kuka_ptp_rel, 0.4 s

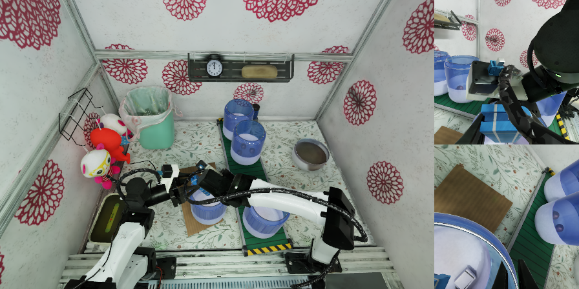R joints 64 103 84 -44 36 7, 277 40 186, 72 9 -69, 54 -69 48, 10. L joints -6 53 18 37 64 -9, 223 131 259, 34 -94 2, -93 -34 13, 45. Camera -113 80 888, 62 -4 -78, -4 -100 2

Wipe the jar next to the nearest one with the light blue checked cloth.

R: PTP_REL {A1 0.08, A2 -0.04, A3 -0.04, A4 -0.05, A5 0.04, A6 0.09}
R: GRIP(0.0)
L: PTP_REL {A1 7.54, A2 -6.19, A3 10.48, A4 -23.79, A5 2.71, A6 4.59}
L: GRIP(0.0)
